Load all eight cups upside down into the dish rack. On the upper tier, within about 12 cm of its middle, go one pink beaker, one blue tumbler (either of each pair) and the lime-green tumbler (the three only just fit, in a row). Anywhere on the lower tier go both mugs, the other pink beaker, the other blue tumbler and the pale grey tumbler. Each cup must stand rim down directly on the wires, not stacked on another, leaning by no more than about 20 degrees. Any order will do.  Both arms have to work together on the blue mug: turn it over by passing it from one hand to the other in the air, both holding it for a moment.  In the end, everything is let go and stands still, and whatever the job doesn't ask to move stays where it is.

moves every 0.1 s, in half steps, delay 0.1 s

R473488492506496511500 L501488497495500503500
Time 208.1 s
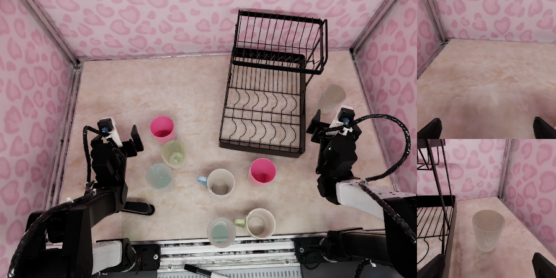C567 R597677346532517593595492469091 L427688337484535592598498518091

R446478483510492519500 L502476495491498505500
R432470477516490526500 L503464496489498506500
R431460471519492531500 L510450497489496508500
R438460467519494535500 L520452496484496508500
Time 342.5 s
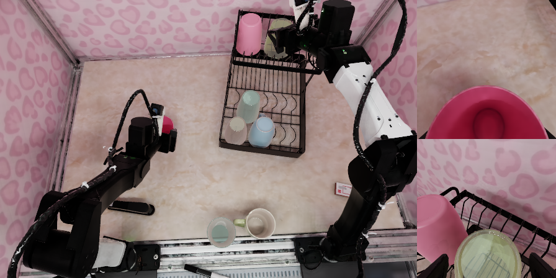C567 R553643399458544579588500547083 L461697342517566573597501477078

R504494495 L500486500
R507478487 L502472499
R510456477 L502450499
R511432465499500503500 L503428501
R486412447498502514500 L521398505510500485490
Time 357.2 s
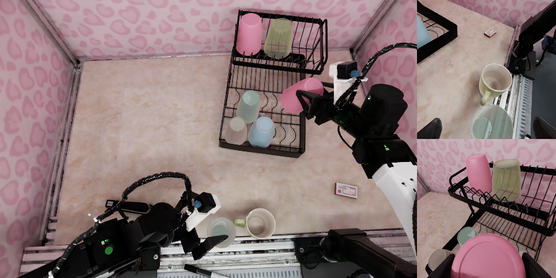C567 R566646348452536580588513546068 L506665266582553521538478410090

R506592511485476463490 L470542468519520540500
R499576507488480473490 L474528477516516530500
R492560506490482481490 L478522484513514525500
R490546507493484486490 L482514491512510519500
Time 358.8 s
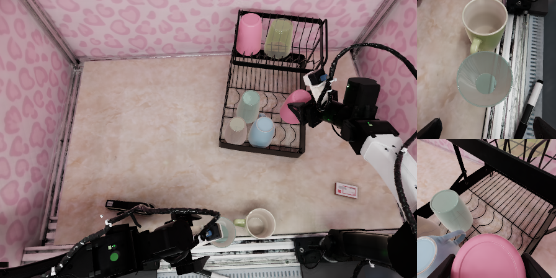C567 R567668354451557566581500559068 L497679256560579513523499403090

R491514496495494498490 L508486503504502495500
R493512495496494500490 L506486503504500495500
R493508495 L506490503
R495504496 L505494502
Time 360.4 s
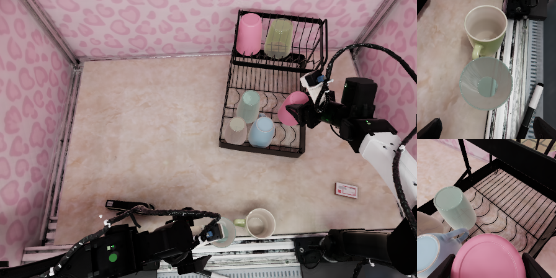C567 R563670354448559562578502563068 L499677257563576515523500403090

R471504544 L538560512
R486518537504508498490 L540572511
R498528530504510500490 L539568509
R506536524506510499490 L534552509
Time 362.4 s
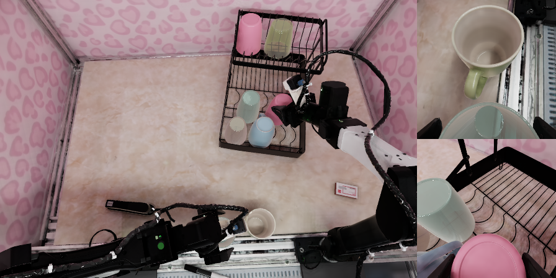C567 R558684360448558562577501564068 L513692261564576515523500403090

R509512500499506498490 L485524497497500508500
R507508501 L489516497
R505502502 L495508498
R504498503 L497504499
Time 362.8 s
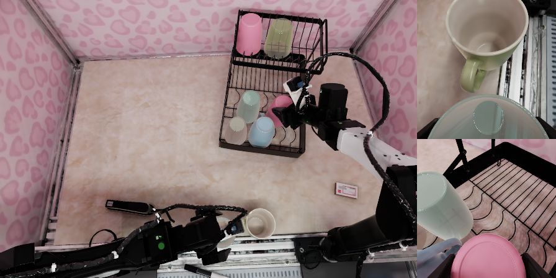C567 R559686360450559563578501562068 L512694260561578515523500403090

hold
hold
hold
hold
R500500500500500500514 L497500499500500500460
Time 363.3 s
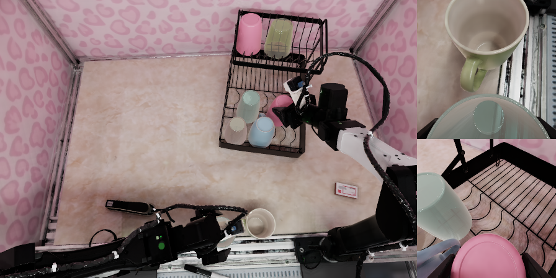C567 R559686360450559563579501562068 L512695260561578515523500403090

R499500498500500500514 L497500499500500500460
R499500498500500500513 L497500499500500500460
L497500499500500500460
L497500499500500500460
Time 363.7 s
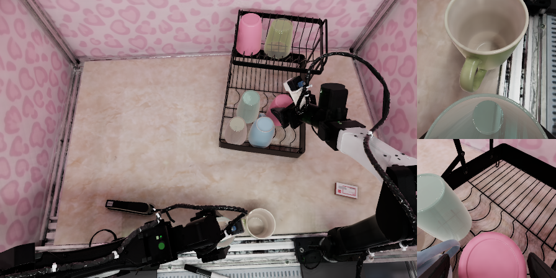C567 R559685361450559564579500562081 L512695260561578515523500403077

hold
R505486493 L497486499
R510470488 L498472501
R511450478 L500454500
R512426471 L505436502
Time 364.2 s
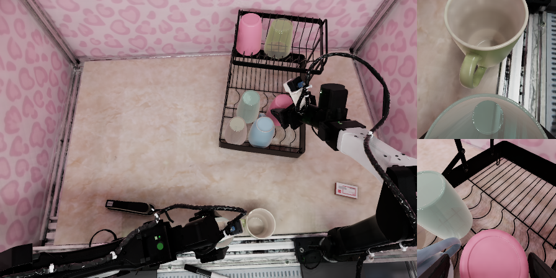C567 R559685359450560562579502562081 L510695260559580514523500403077

R501420454505500504500 L509434500501498493490
R489424440505500509500 L509440495502496490490
R480444436503500510500 L505456493500496491490
R476468424499502512500 L503466492500494491490
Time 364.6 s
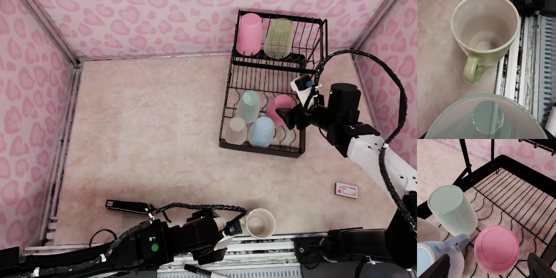C567 R560673352450555566580501560081 L508689258559580513523500403077

R468482417498502514500 L504468495501490488490
R470482412501502515500 L506470495500490487490
R477476440504504512500 L505476497500492487490
R482472444507504514500 L501486497499490489490
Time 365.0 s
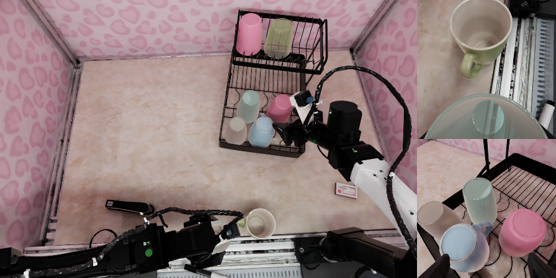C567 R555672338446553565579506561081 L508687257561578515525499403077

R482480440507506517500 L497490495499490489490
R479490421506506520500 L499488494498488488490
R482484444507504517500 L503484496499490489490
R486484447508506520500 L504480500498488488490
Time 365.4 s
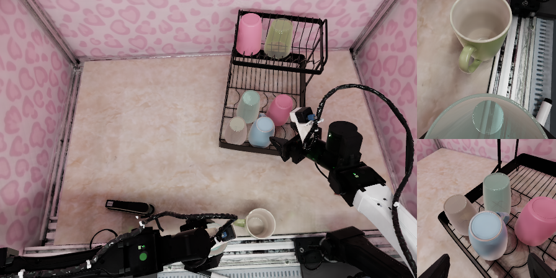C567 R552672326443548566579512560081 L506688255561577516529497404077

R486490444509506525500 L504478500499486485490
R483500425506506529500 L502478499498486483490
R486490448508506523500 L503478501499488485490
R487486450508508532500 L508462507497484481490
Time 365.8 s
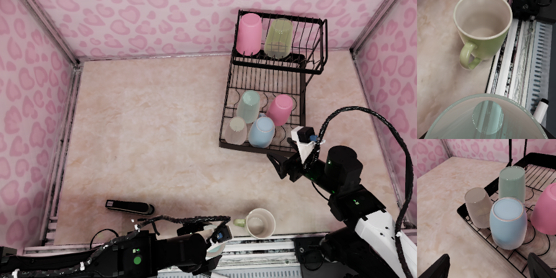C567 R549674315438540567578519560081 L504688254563575518533495406077

R487490446507510539500 L511446512494480476490
R489494454504508534500 L512450510495484478490
R491472473504510534500 L516428518496484475490
R492454493502514535500 L522410525497482472490
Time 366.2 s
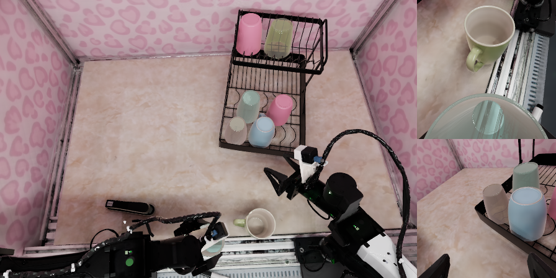C567 R547674307434529569575530559081 L504684255567572520538490408077

R490456489502512535500 L526392532498482470490
R488440495503514539500 L533358546499480460490
R488422504502516542500 L532340556499478455490
R489408510501520545500 L531338563500478448490
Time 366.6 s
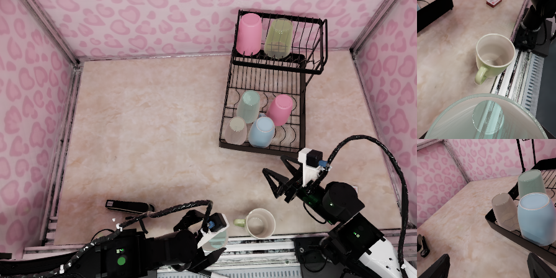C567 R544669304432519571571543556081 L506671261572564527546485413077

R490394512502520546500 L531342563500480444490
R495384512503522548500 L530362561502484440490
R501384511503522548500 L533372559504486435490
R507394505501520549500 L532378557508488430490
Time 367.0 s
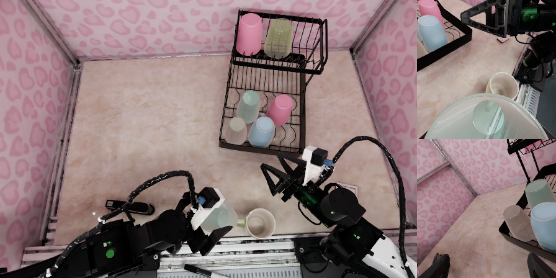C567 R541659304434508575565557550081 L508657272579549537553474420077

R512404501500518547500 L530386557509490427490
R513408495500518547500 L523396556512492428490
R515404490500516547500 L518394556514492427490
R519400488501518549500 L514384556515492425490
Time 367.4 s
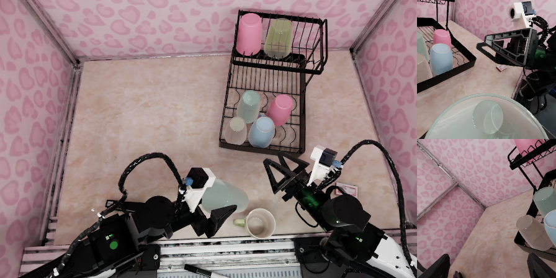C567 R540652303438500578557568546081 L509651281585530544553463424077

R521398489499518550500 L511374555515492425490
R522398486497518551500 L504364554516492424490
R524398485496516552500 L498354553516494424490
R523400483494516553500 L496346552515496422490
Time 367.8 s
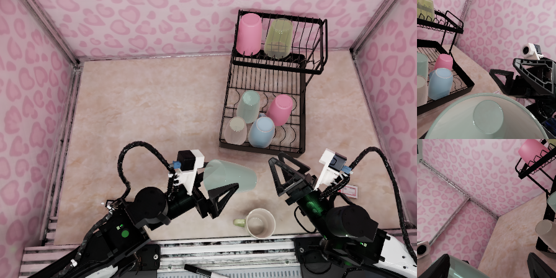C567 R540640299443488581541581542081 L510642292585504552547449428077

R520404483492514554500 L495342550515496422490
R512406480490510555500 L499334546514500423490
R515430490492510540500 L497352524517504437490
R511428487491508543500 L494334523518504436490
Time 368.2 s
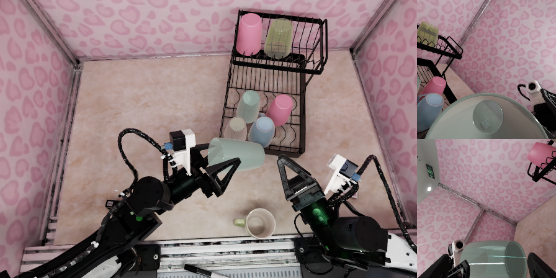C567 R539630295448479583522590537081 L512632302581484557536436432077

R503414485491506548500 L504334520518506436490
R487392475490500555500 L518336529515508434490
R494412485494502544500 L509370518513508448490
R512438496496506531500 L495402503514506461490
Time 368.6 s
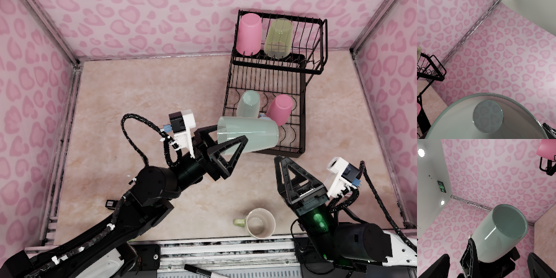C567 R535619291452473583504594533081 L516618309577467555520431430077

R522464502497506520500 L483420489515502472490
R517474502498504510500 L485430488515502476490
R512478501499502507500 L488438490513500482490
R508478498 L487442493514500484490
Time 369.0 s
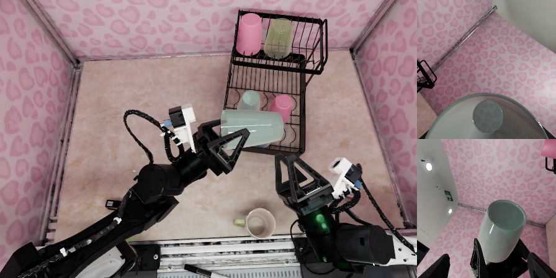C567 R537617292456471585498595532081 L515614308575461553514431429077

R505482497 L490450494511500487490
R502490499 L493466495509500491490
L499486498
hold
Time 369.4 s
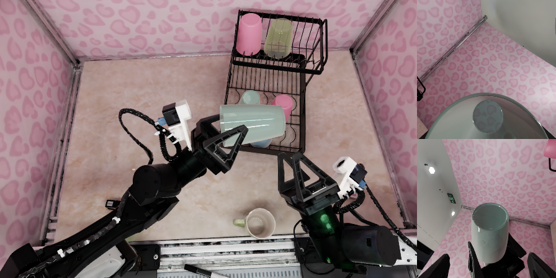C567 R538615292457470585495595532081 L514607307572453551509434425077

L504506503
L504506503
L503506501
L501506502
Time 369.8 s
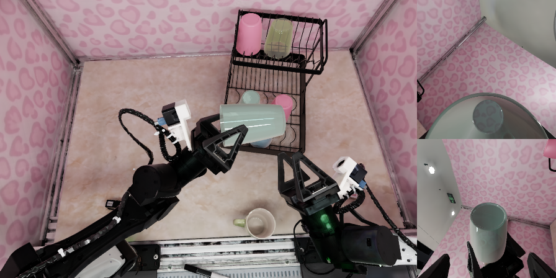C567 R538615292457470585496595532081 L514607307572453551509434425077

L501506502
L501506502
L501504502
L501504502
L501504502
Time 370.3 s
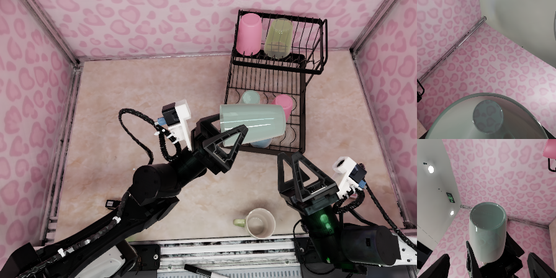C567 R538615292457470585497595532081 L514608307572453551510434426077

hold
hold
hold
hold
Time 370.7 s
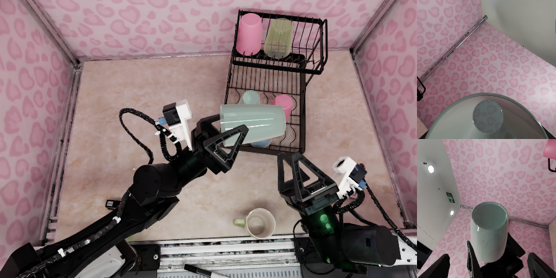C567 R538615292457470585497595532081 L514608307573454551510434426077

hold
R495496516500498500510
R491492534501496502510
R485490544499496503506
R472494542498492501500
R463500533497488499500
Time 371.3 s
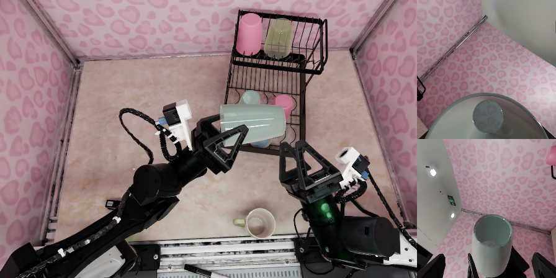C567 R538612298459469586497594533090 L514608307573454551510434426077

R464500530497488499500
R471498527497490504500
R475494525497492504500
R480494522498494505500
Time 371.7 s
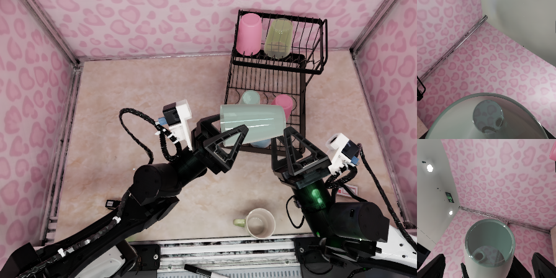C567 R534612303456470585498594533090 L514608307573454551510434426077

R484492522498496505500
R490496515498496505500
R493492513497498506500
R493490513497498508500
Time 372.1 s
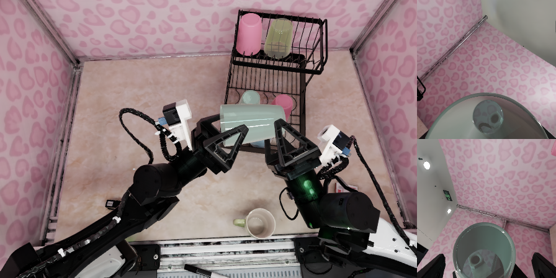C567 R531612306455471584499595532090 L514608307573454551510434426077

R494492514498498505500
R493498517
R493496517
R492494515498500505500
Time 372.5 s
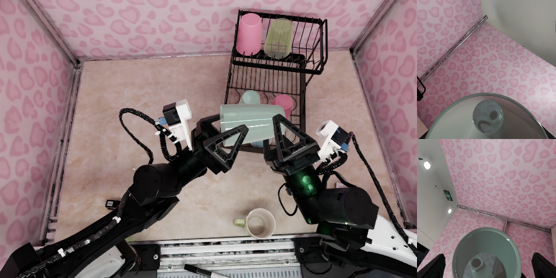C567 R530611308454471584499595532090 L514608307573454551510434426077

R494496510498500505500
R498498505497500506500
R502498504497500508500
R505496504499500507500
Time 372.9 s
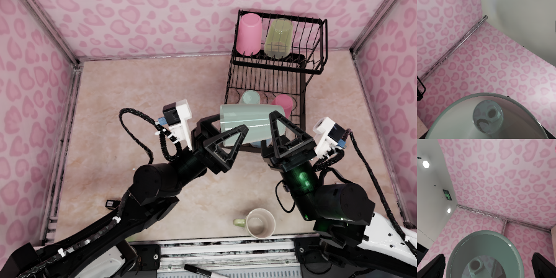C567 R529611309454471584499595532090 L514608307573454551510434426077

R505498504498500505500
R504498503
hold
R500498500499500503460
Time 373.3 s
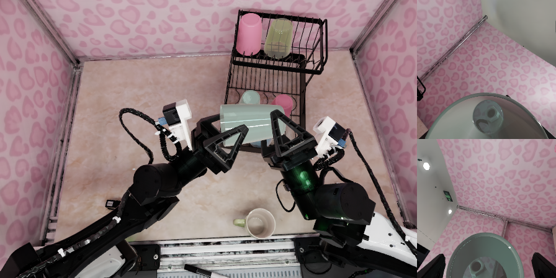C567 R529611309454471584497595531090 L514608307573454551510434426077

R500498500499500503460
R501498502501500502460
R500500500500500500460
R500500500500500500460
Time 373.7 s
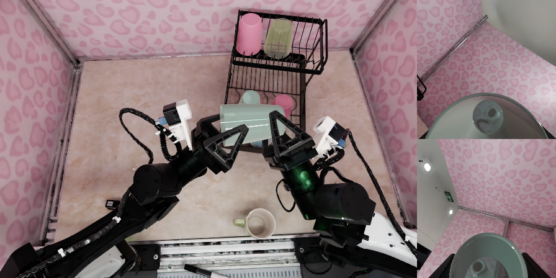C567 R529610309455471584496595531066 L514608307573454551511433426077

R500500500500500500460
hold
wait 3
L499498498499500498514
L499498498499500498514
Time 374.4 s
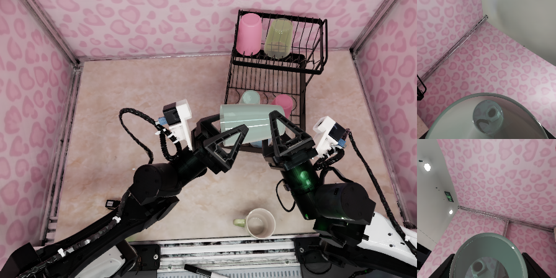C567 R529610309455471584496595531066 L514608307573454551511433426077

L499498498499500498513
hold
L504506503
L504508503
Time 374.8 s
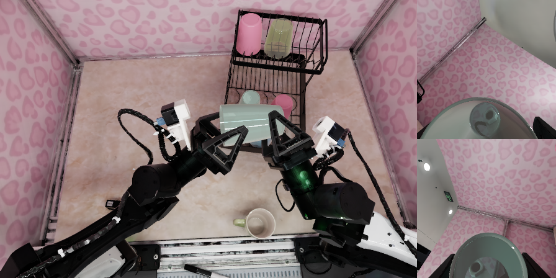C567 R529610310454471584497595531066 L513607307571452551510434425090

L493514495
L480522488
L465534476
R504498500 L456546469
R517502507502504495490 L452554464500502513500
R531504511505506488490 L452558464504502520500
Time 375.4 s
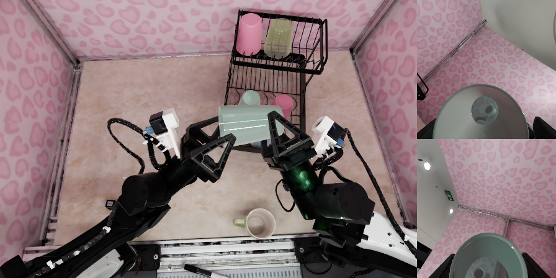C567 R529610309454471584496595531066 L506610303570452553511434426090

R551508516508508477490 L466558470505504536500
R560518516513506468490 L483562477507506548500
R554530512512502458490 L502574483505508561500
R541544513510500450490 L515590485501512567500
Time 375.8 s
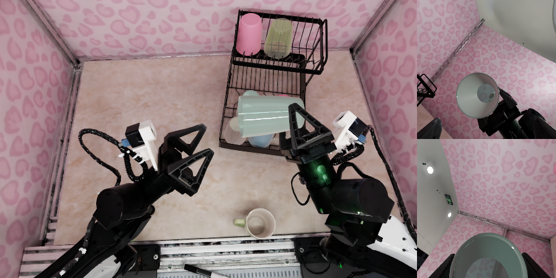C567 R542608313460469586505593537066 L497612298575458550520441421090

R524544515504496444490 L528598481501516570500
R515546519502496440490 L533592476501520567500
R507536530499496442490 L545590470502524564500
R504516534500496444490 L549592469504524563500
